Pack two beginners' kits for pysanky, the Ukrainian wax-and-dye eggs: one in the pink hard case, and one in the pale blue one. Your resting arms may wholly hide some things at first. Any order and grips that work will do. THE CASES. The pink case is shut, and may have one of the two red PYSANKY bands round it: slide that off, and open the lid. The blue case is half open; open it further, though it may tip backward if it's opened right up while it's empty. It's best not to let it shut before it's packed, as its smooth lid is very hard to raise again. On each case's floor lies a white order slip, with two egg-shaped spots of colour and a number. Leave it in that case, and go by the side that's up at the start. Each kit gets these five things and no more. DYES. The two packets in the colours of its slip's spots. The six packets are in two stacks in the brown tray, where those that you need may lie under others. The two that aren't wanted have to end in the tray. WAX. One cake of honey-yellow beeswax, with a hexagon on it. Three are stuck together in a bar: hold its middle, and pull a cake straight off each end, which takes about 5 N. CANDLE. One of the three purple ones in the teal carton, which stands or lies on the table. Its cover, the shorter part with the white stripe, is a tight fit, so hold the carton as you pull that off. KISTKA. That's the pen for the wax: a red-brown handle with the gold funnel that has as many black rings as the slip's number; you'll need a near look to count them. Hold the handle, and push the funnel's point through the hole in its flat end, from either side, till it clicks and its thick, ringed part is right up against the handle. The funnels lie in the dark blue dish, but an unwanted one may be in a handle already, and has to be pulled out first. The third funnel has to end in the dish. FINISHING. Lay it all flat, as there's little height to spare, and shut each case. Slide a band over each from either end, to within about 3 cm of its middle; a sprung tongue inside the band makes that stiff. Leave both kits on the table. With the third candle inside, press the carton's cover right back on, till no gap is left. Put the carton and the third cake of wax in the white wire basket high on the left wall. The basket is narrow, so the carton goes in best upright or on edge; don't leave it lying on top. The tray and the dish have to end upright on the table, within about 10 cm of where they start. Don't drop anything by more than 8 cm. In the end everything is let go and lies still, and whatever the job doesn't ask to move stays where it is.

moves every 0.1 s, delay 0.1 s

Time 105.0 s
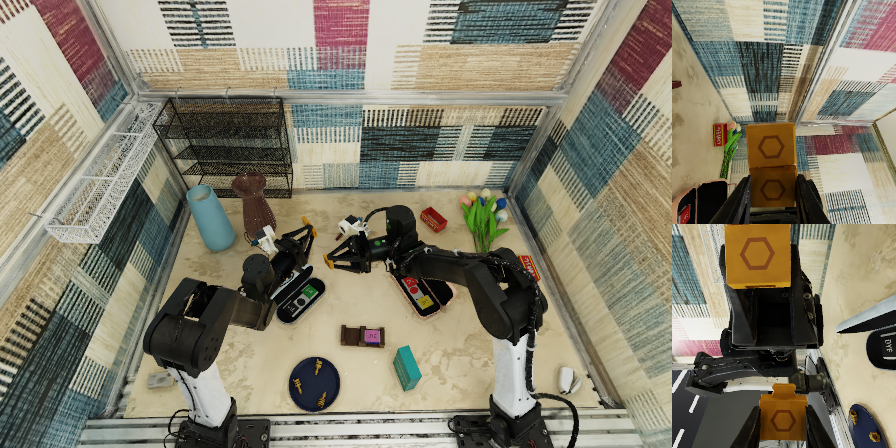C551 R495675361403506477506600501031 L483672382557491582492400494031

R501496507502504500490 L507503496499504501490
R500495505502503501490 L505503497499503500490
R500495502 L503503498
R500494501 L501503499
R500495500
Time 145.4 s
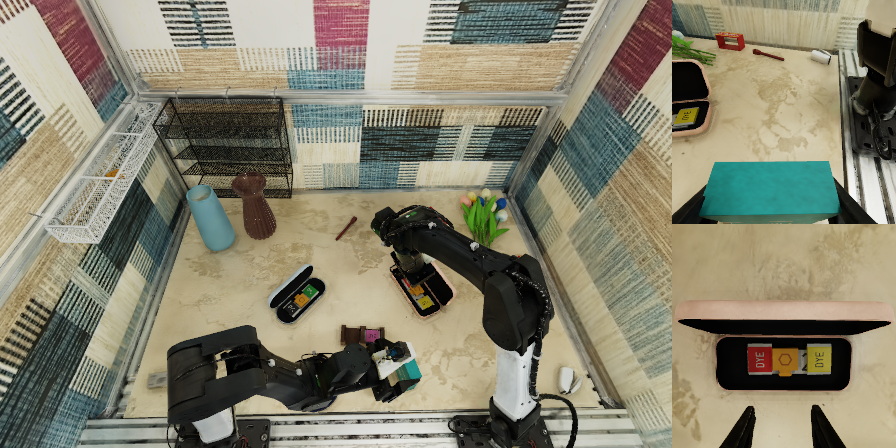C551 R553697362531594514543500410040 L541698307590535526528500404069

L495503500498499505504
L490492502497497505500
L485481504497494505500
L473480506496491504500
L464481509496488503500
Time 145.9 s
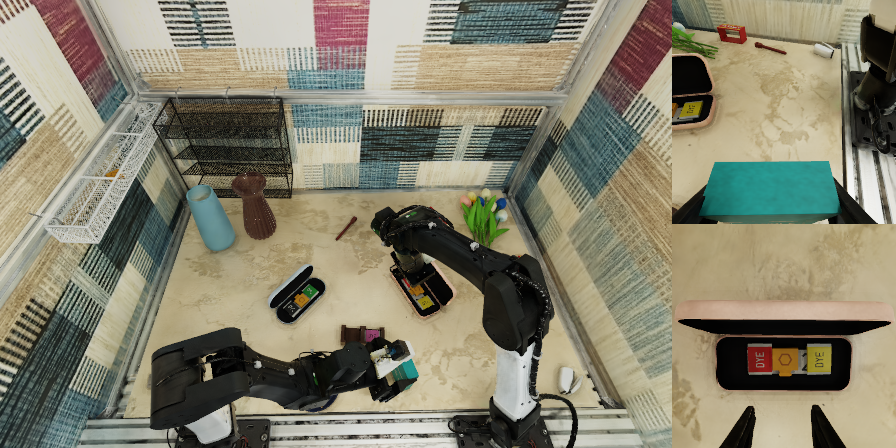C551 R553697362531594514543500410040 L538696307587540528530500405069

L460490509496487504500
L454498510495486505500
L453499510495485505500
L454496510496485504500
L454494511496485504500
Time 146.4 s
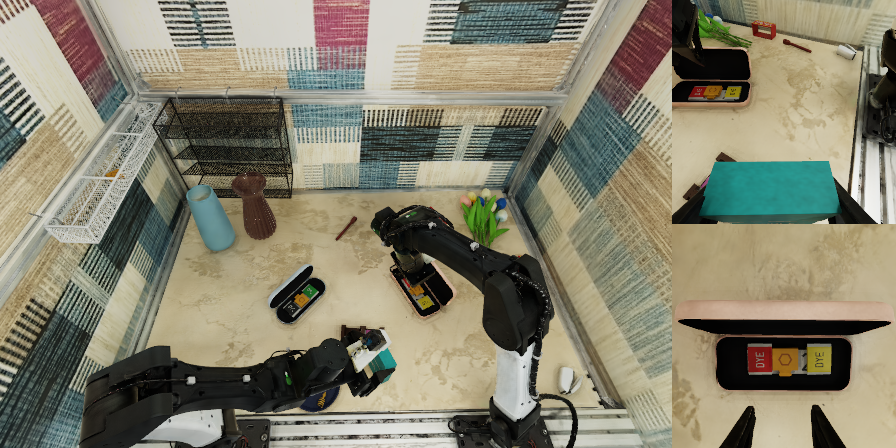C551 R553697362531594514543500410040 L523690310581543539544499410069

L453495511496485504500
L458500509496487504500
L457502508495487505500
L455502507495486505500
L461502506495488504500
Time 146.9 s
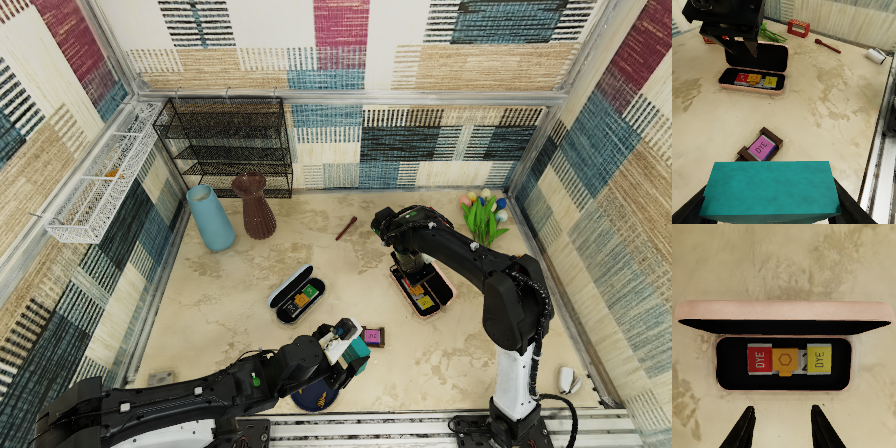C551 R553697362531594514543500410040 L508685314573546551558498418069

R499499502502496500540 L460500506495487504500
R497498504504493500540 L457501507495487505500
R497498504504492500529 L462499506496489504500
R496495502505489499509 L462492506497488502500
R495490501507486498505 L461488506497488502500
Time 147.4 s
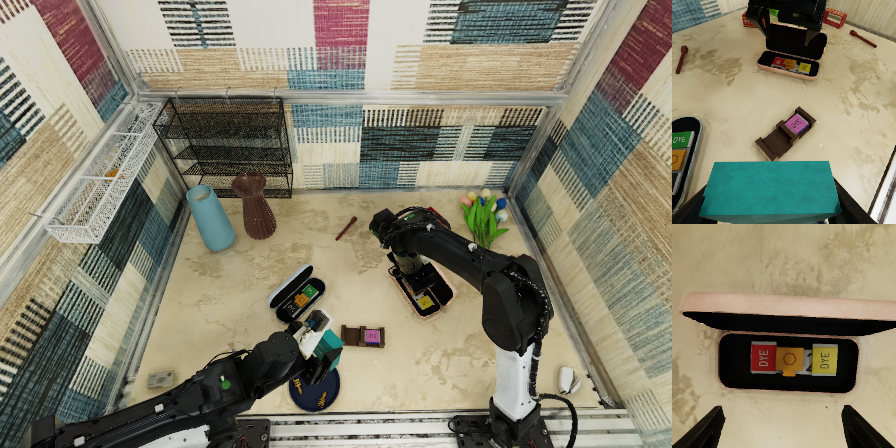C551 R552699363530594517547501412085 L493684317562551559569498428069

R496488500508486499500 L464486507497489501500
R495484500510485499500 L462483508498488500500
R495482501511484499500 L462483507498489500500
R495484501510485498500 L465485505498491500500
R493484501511484497500 L465484505498491500500
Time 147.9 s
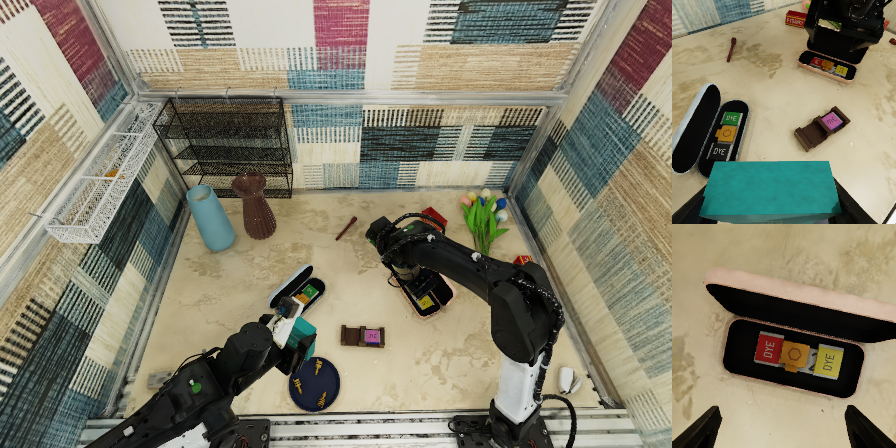C551 R550698361529592527562504422088 L478679322550553569582498443069

R492484501512482497500 L465483505499491500500
R495485501510486498500 L475486502500495500500
R494483502512484497500 L477485501500496500500
R493482503513483496500 L478486502500496500500
R491482500514480495500 L476484503501494500500
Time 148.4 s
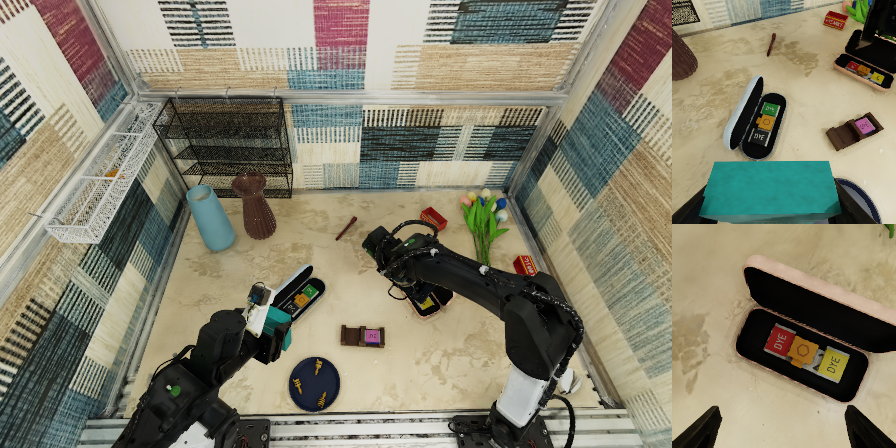C551 R547696359526588540577506436088 L464676326537556574590498457069

R488480500515479495500 L480484503502495499500
R488479502517480494500 L488486501503498499500
R488479503517480494500 L492486502503498498500
R488479503518480493500 L501486504503500496500
R488478502518481493500 L507485507502500495500
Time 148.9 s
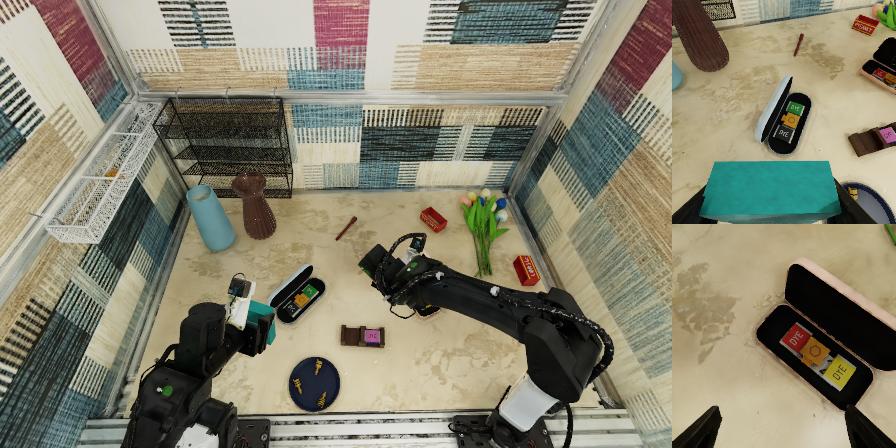C551 R543693356521579557591505460088 L455673328528557577594497467069

R487476502519482493500 L519485513499500492500
R486475502519482493500 L527484520496499488500
R487475503519484493500 L534482526495498486500
R488476503518486494500 L535480531494496485500
R489477503516489496500 L533479529495496485500
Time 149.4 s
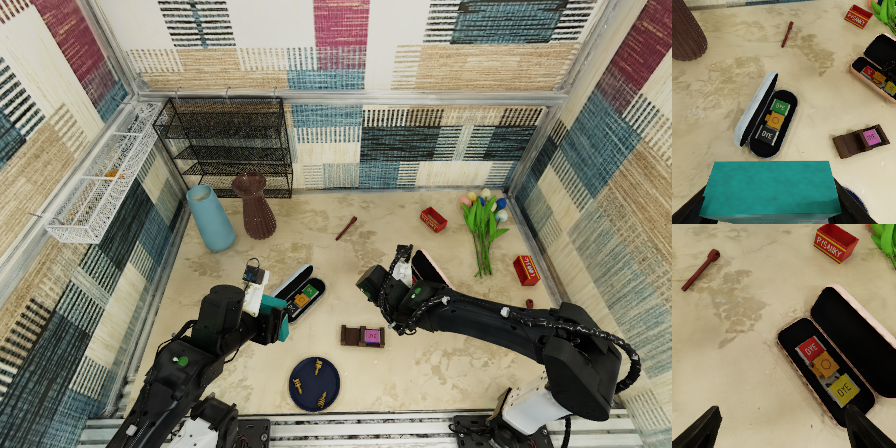C551 R538690354513567573599497484088 L464675332533565568593488466069

R490477503516490496500 L534478529495496485500
R490477502516491496500 L536479529494496485500
R490477500516491496500 L539478530493497484500
R490476500516491496500 L541479531492497484500
R490476500516492496500 L541481530491497484500
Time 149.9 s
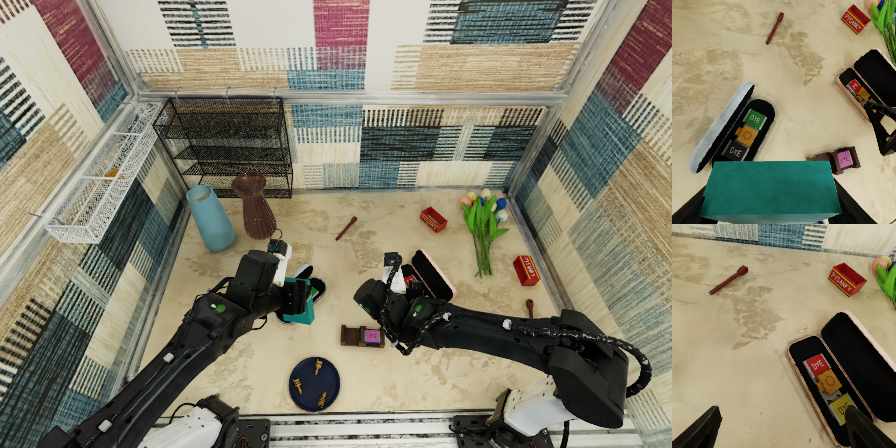C551 R534688353508556583599487499088 L476674344537572558593474474069

R490475500516492497500 L542482528490498485500
R490474499517493497500 L542482527490498485500
R490474497517493496500 L541483527490498485500
R490474498517494497500 L537486522490498487500
R489473497517494496500 L536488521489499487500
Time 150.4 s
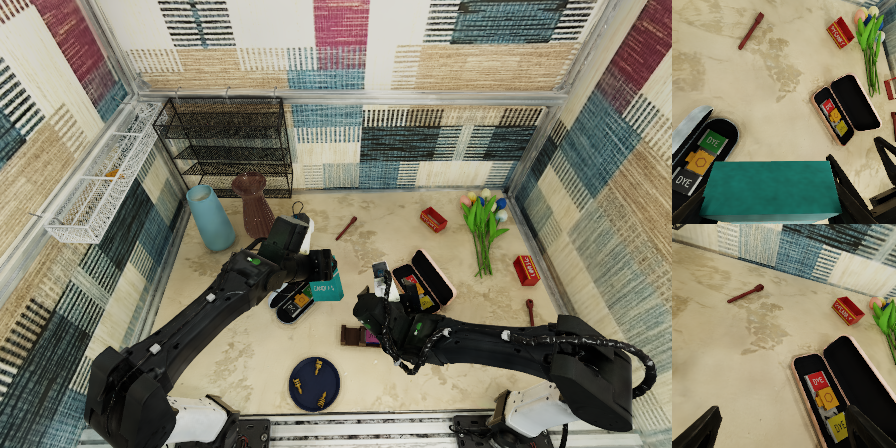C551 R530685351503543590596475509088 L491672357544575549589459483069

R488473495518494495500 L537488520488499488500
R490475496515496498500 L528490514490500490500
R490476496515497497500 L527490512491500491500
R490477496516497496500 L525491510490500491500
R488479493516497493500 L526490513491500491500
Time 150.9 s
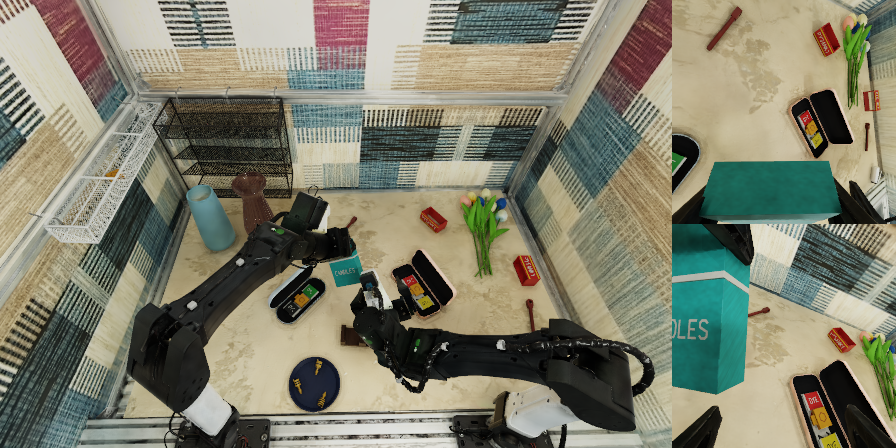C551 R525680348498528596592463512088 L503670366551576542585448490069

R488481492515498492500 L524491511493500492500
R488479492515499492500 L517493505494500494500
R489479492514500493500 L513493501495500495500
R487481492513500493500 L510493498497501496500
R485482493512500494500 L507494497498501497500
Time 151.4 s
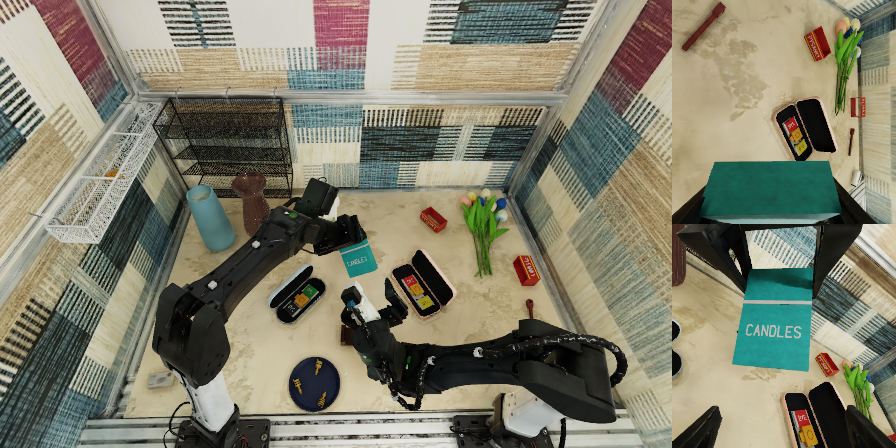C551 R519677344497514599583446510088 L509669372554575538582443495069

R487484501510500496500 L506494496498501497500
R490485508508500498500 L506494496499501497500
R493483511506500502500 L506494497499501497500
R496482513505500505500 L506494497499501497500
R498483513504500506500 L505494498
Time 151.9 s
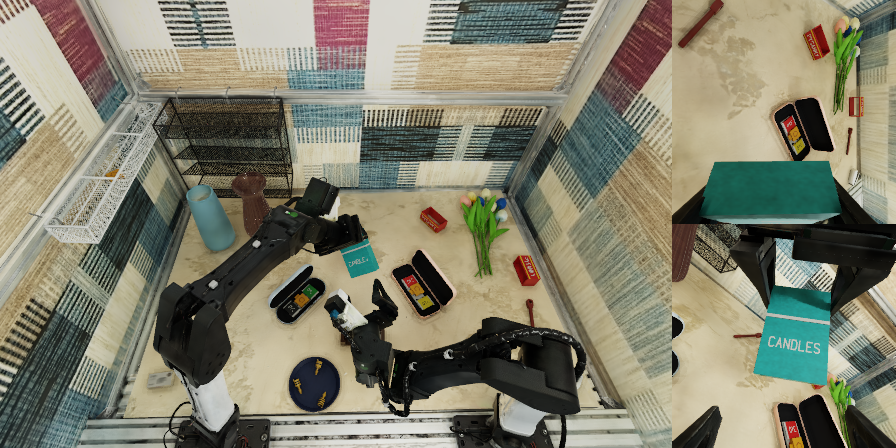C551 R515677344497506600575435506088 L509669371555575537582442496069

R499486513503499506500 L503496498
R498488512502499506500 L501498499
R497489510502498507500
R496490510502498506500
R496491510502498506500
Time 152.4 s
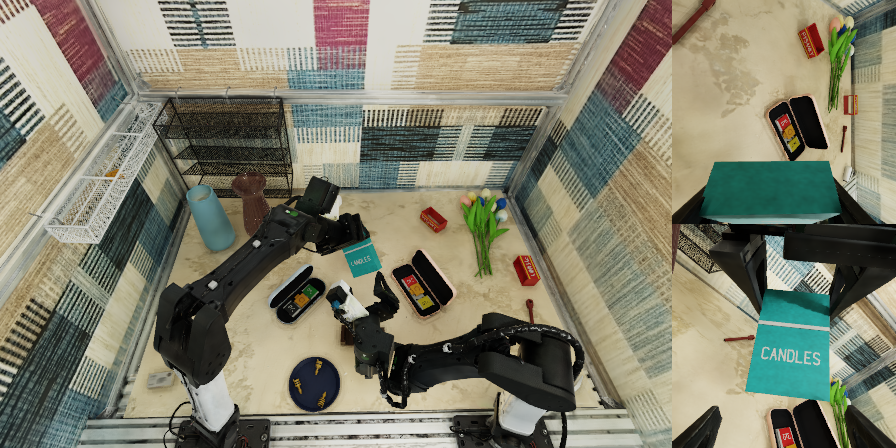C551 R516675348500505600576435503088 L511668371557574536580441496069

R496491508502498506500
R496491506502498506500
R496491504502498506500
R496491503502498506500
R496491503502498506500
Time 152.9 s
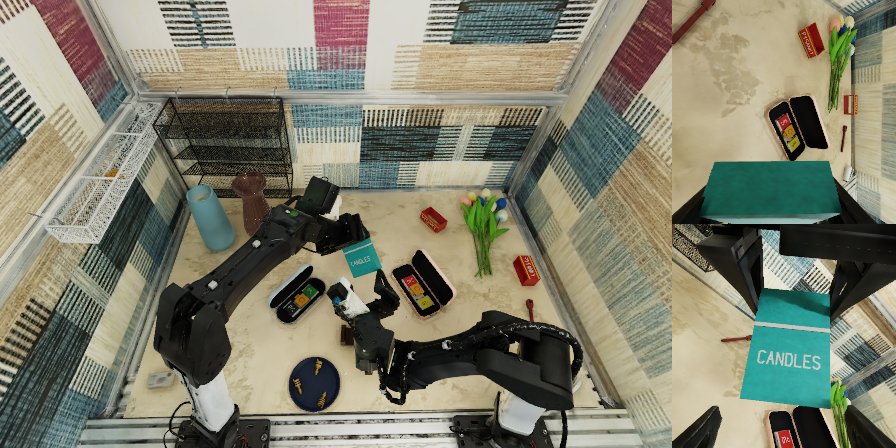C551 R516675350501505600576435503088 L511668371557574536580441496069

R496491503502498506500
R496491503502498505500
R497493502502498504500
R499496501501499503500
R499498500
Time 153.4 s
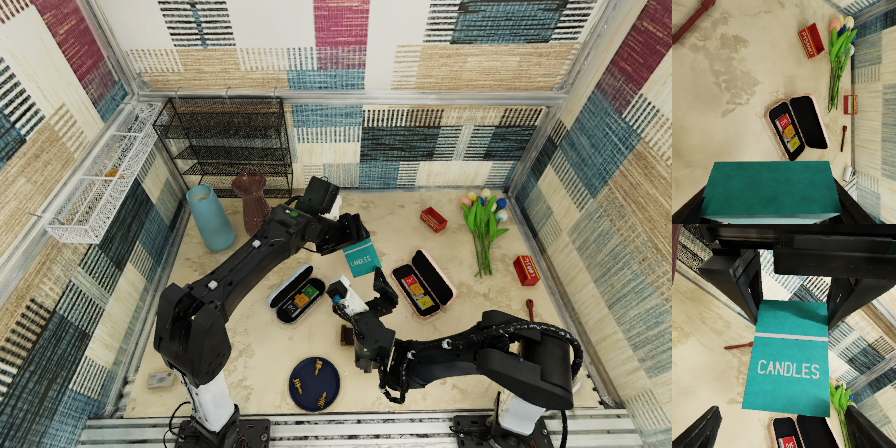C551 R515673350498504600579438503088 L511667371557574536580441496069

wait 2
R501500503
R501500506501502500500
R502501511501503500500
R502502514501504500500
R502501516500505500500
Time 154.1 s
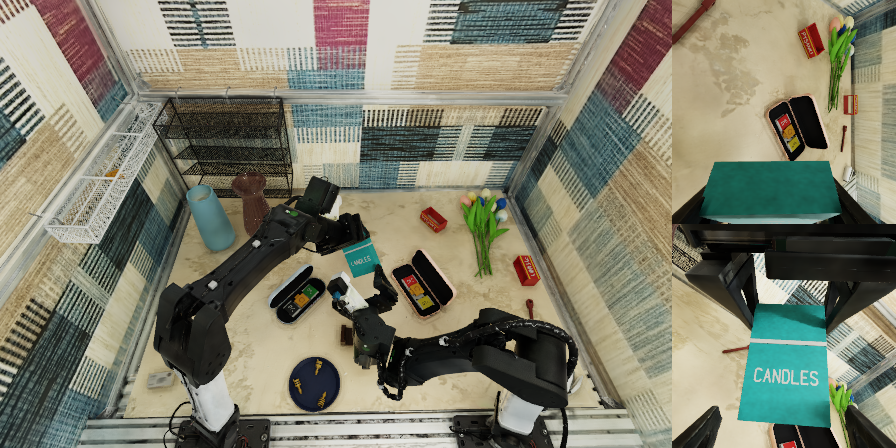C551 R515673352500503600580439502088 L511667371557574536580441496069

R502500517500505500500
R501500517500505500500
R502504516500505499500
R501506512500504498500
R501505508500503498500
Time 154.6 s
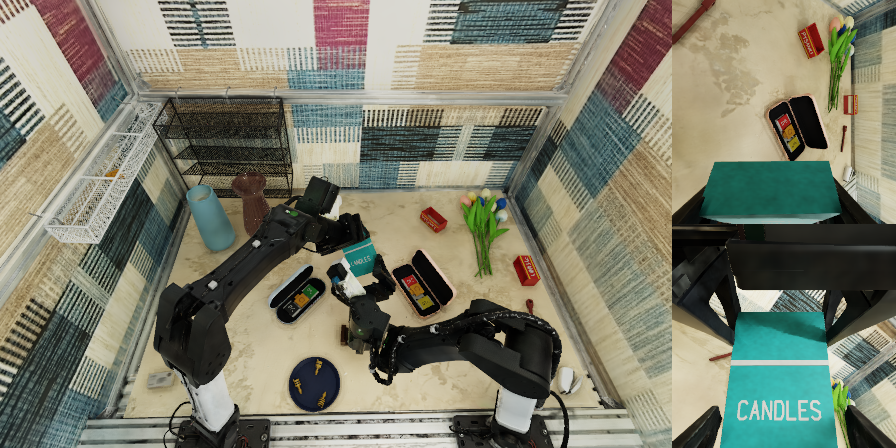C551 R516673360507501600581441495088 L511667371557574536580441496069

R501502503
hold
hold
hold
R501501500499500499494
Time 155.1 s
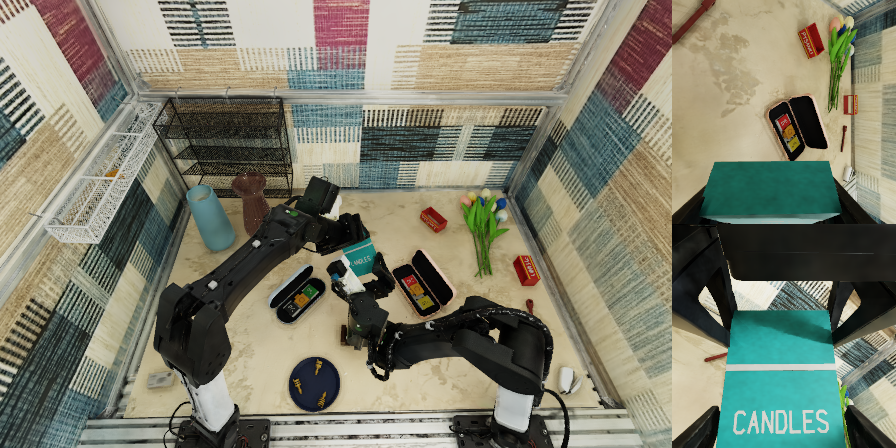C551 R516673361509501600580440494088 L511667371557574536580441496069

R501501500499500499494
R501501500499500499488
R501501500499500499488
R501500500500500500488
R501500500500500500488
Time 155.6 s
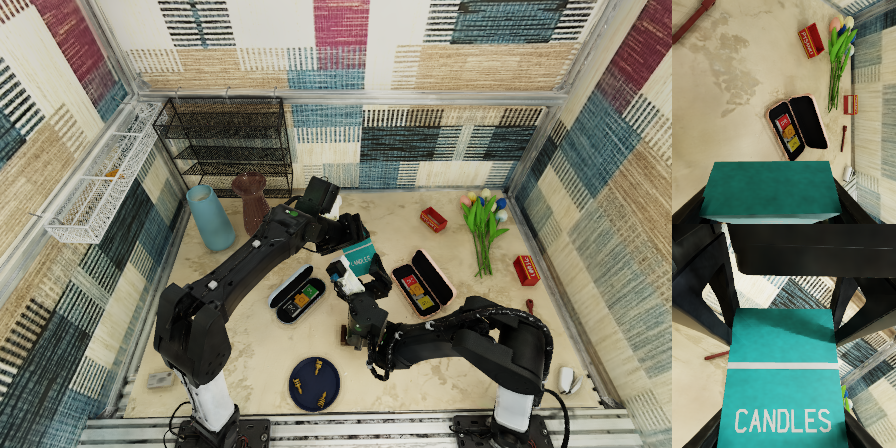C551 R516674361509502600579439494072 L511667371557574536580441496069

R501499500500500501488
R501499500500500501494
R501499499500500501494
R504504497500502499494 L497493507503499500500
R507508494499503498504 L494486514506498500500
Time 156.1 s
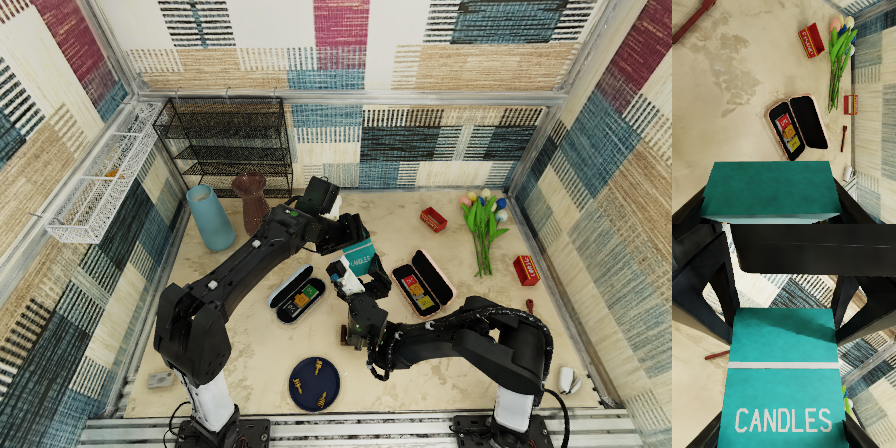C551 R516674361508502600579439494070 L510667371557574536580441496069

R508511491 L493485515505499500500
R510514487499502498500 L492485517504499500500
R510515485499501499500 L493488515502500500500
R508511485500500500500 L495497509499502501500
R503506488501499502500 L497508503496504502500
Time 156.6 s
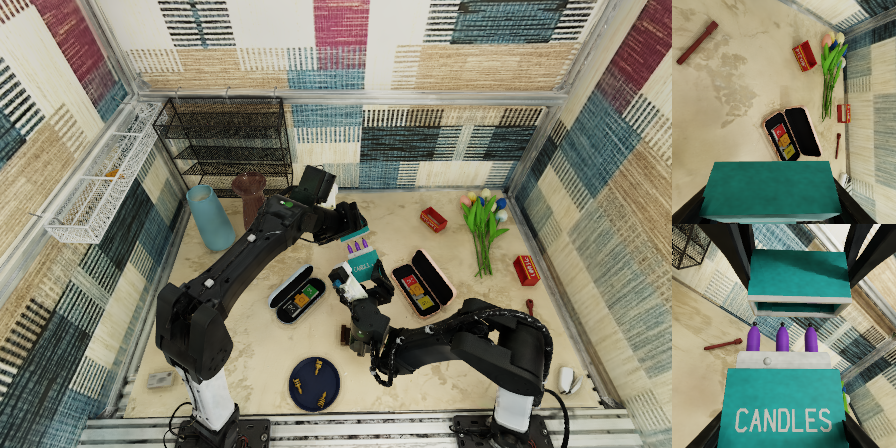C551 R518677359509503600578438494070 L509661375557572540580440495069

R502506490500498502500 L497514501495504502500
R504508491498497501500 L497513501496503502500
R506510491496496499500 L498509500497502502500
R513508488493493498500 L500506499498502501500
R519504486492491498500 L500507499498502501500
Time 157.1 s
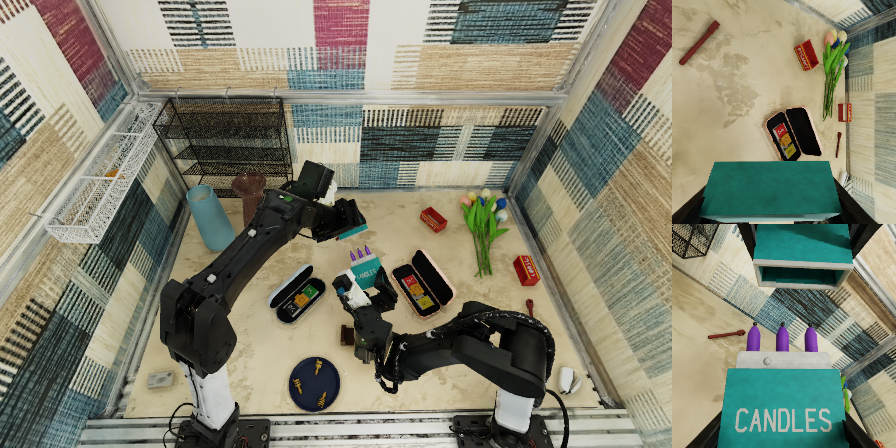C551 R521681356508505600577437497070 L508661376557573538580440496069

R525504484489489498500 L499513497495501502500
R528508484488488497500 L498518494493500504500
R530513483486487496500 L499525490489498505500
R531517482485487495500 L501530487485496506500
R530518480484487494500 L503536484481493508500
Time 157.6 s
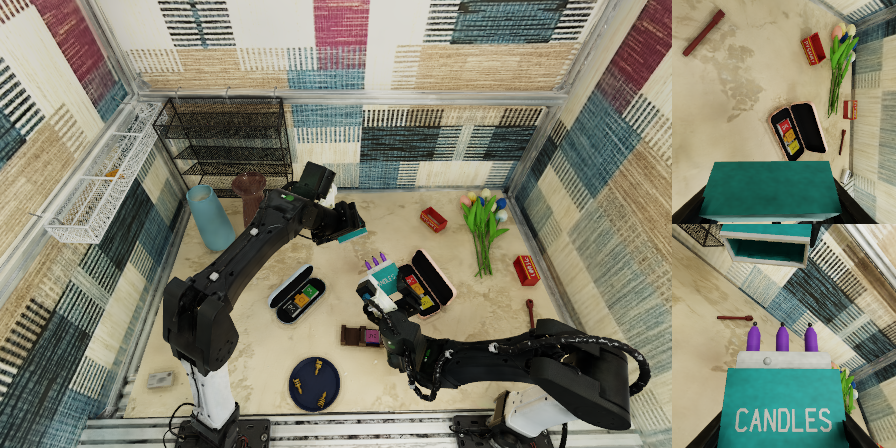C551 R532679350495517598577437515070 L508665375555577534582442500069

R529518480484486494500 L506540481479492510500
R528520479484486493500 L506543478477492511500
R528522479483486493500 L504544477476491511500
R526523477483485493500 L502544477476491511500
R526524477483484493500 L501544476476491512500
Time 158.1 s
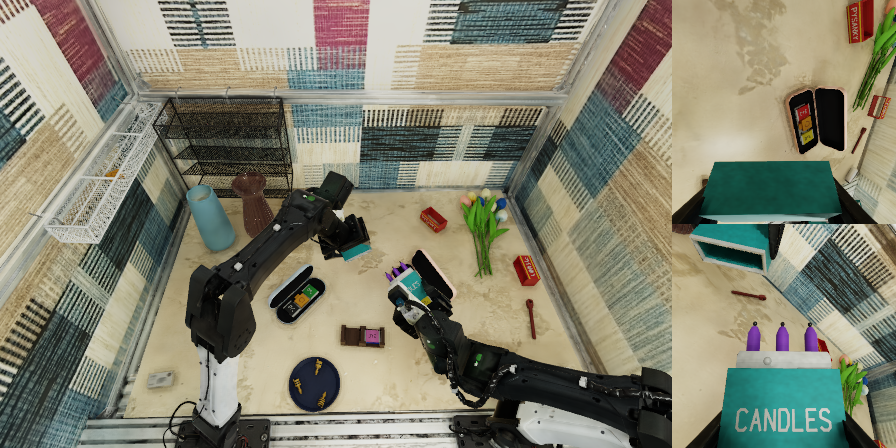C551 R545680344483532593573440534070 L511677369544588518586453518069

R525523476484483493500 L502544474476491512500
R523522476484483492500 L502543474476491513500
R521520477486484493500 L502543472475491513500
R520518479487485494500 L501542473475491513500
R517512483490487495500 L501542472475491513500
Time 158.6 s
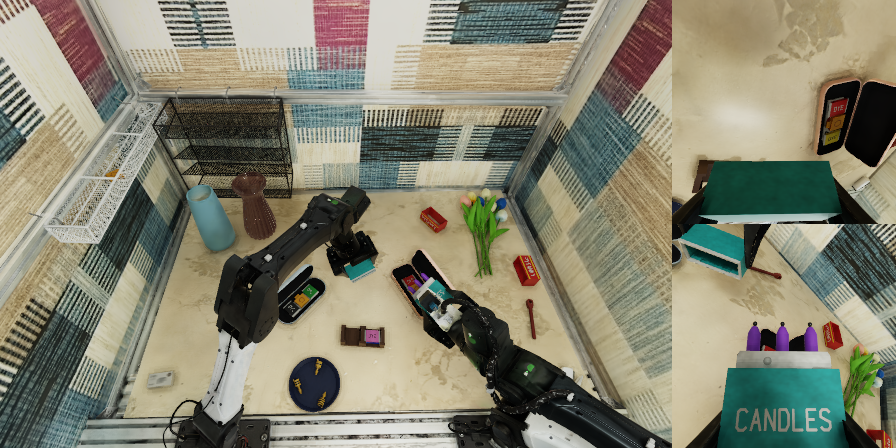C551 R558682338474545585568446550070 L514692363532595498588470536069

R514507487492489496500 L501541471475491512500
R506501490495490498500 L503539473477492511500
R500497494498491499500 L503536476479493510500
R495494496500492500500 L501525480484495507500
R493492498502493500500 L499522482487496506500
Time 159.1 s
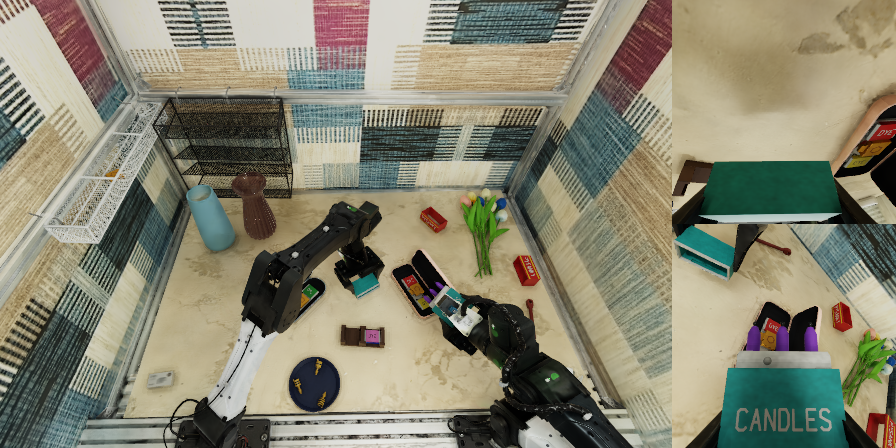C551 R567685335472554579565450557070 L518706359524595480587488548069

R494491499503495500500 L497519483490497505500
R495490500504496500500 L498520485491498505500
R495489501504497500500 L498519485491499505500
R496490502503497500500 L497521486492499505500
R496491502503498501500 L496519486493499504500
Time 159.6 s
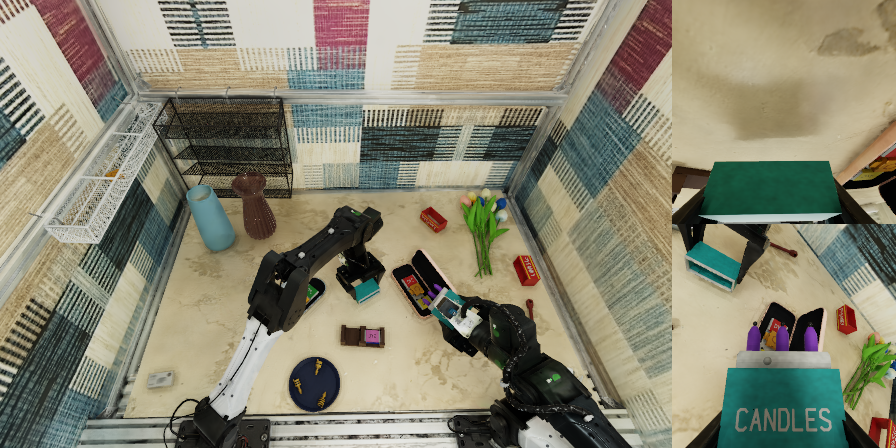C551 R566685334470554578563449559070 L518710357522594475586493550069

R497494501502498501500 L496517487494499504500
R498497501 L495518486493499504500
R499497501 L495515487493500504500
R499498501 L495516486493500504500
R500498502 L494518485493500505500
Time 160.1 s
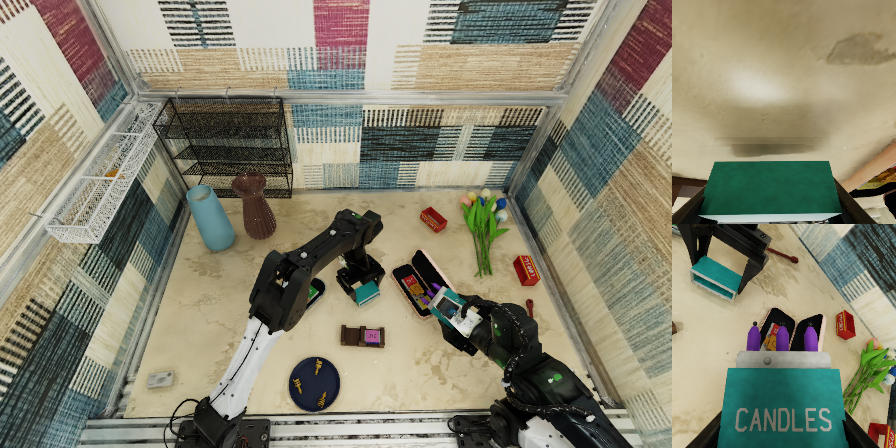C551 R565683334468553578561449560070 L518713357522594475586494551069

R500498502 L494517485493500505500
L494515485493500505500
L494514486493500504500
L494513486493500504500
L494513485493500504500
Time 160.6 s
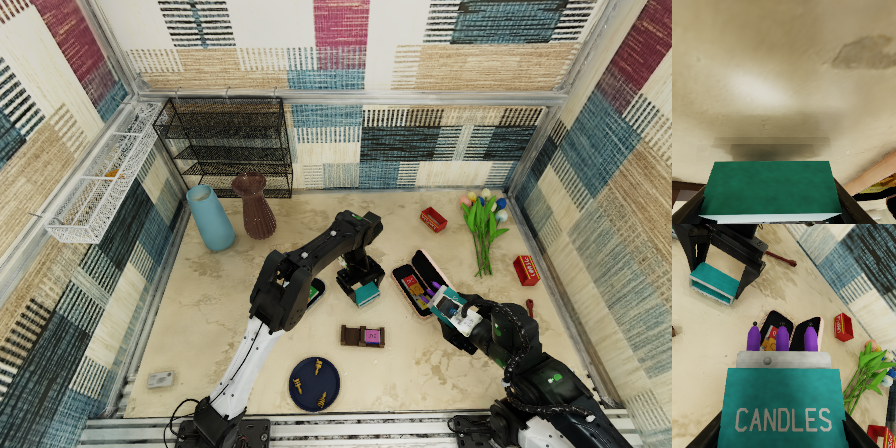C551 R565683335467552579562449560070 L518714357522594475586494551069

L494513485493500505500
L495512487494500504500
L497507490496500503500
L497502493497499502500
L498498497
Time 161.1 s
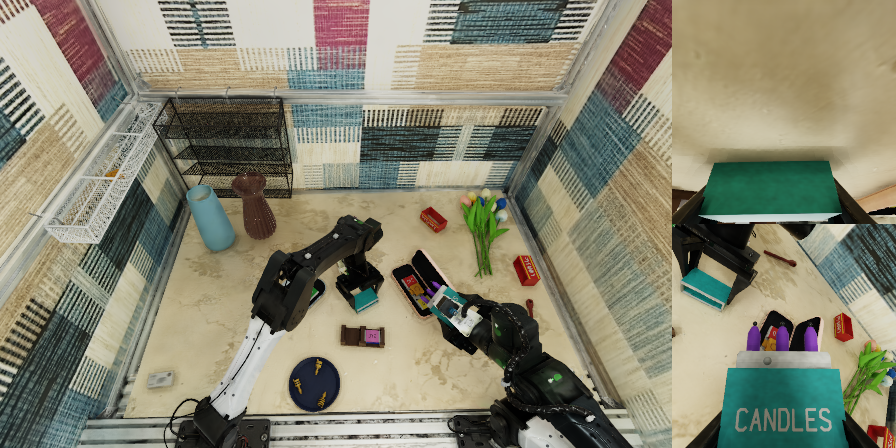C551 R565683335467552579562449560070 L517718354519594470586499551069

L498498499
L499498499
hold
hold
hold
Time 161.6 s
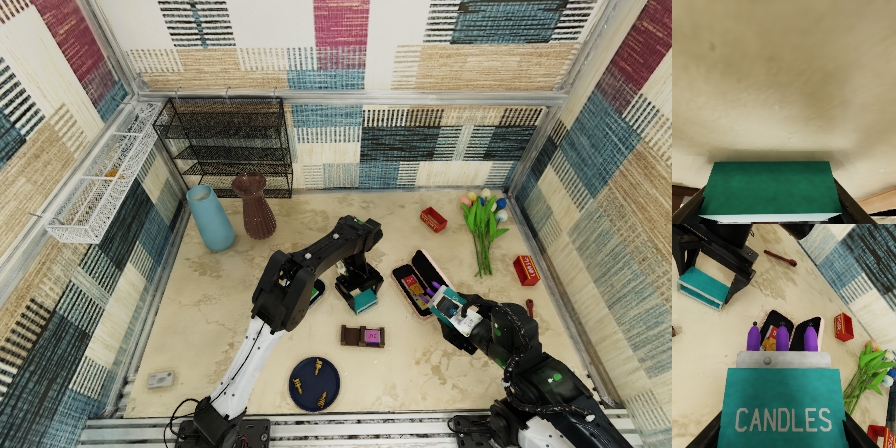C551 R565683335467552579562449560070 L517718353518593469586501551069

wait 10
L500498501500500500518
L500498501500500500518
L500498501500500500512
L501498502
L501498502
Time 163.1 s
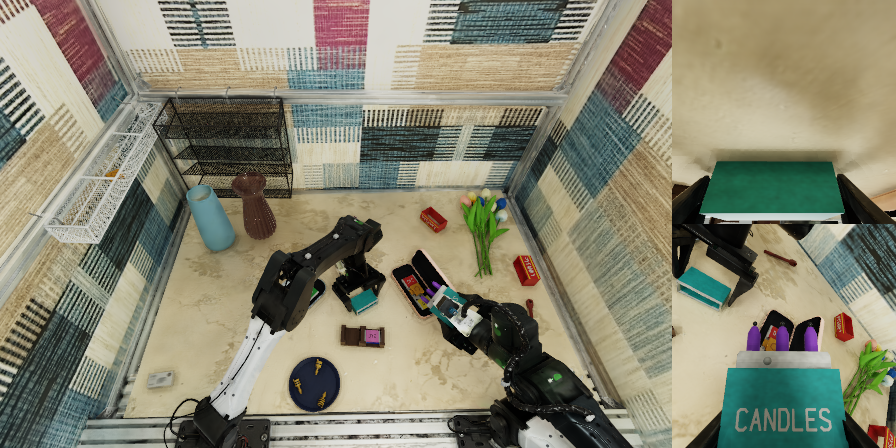C551 R565683335467552579562449560070 L517718353518593468586501551086

L501498502
R494498499502495500500
R488495498503490500500
R481494498506484501500 L498496499499501500500
R477493498508480501500 L495492496498501501500
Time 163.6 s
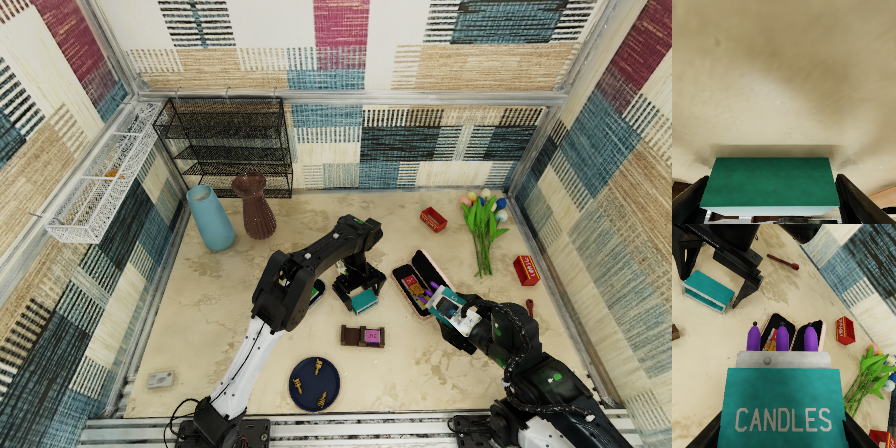C551 R563682334464551578560449561070 L517717353518593469586501551086

R474494497509477501500 L497482501501503499500
R472498496509474500500 L500473507504505496500
R471500495508473499500 L499464501508510492494
R470500494509472499500 L494460493509514490494
R469498493510472500500 L488460481510518488488
